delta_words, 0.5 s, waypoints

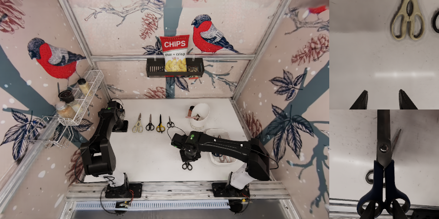R 141 782 294, 7 99 7, 98 -8 20, 20. L -274 746 465, 0 98 20, 100 0 0, 38. Camera 883, 0 76 65, 100 0 0

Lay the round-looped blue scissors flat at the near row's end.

R left 199 down 25 near 24 tipaway 2 cw 7 tipleft 3 close 20 L right 0 open 1
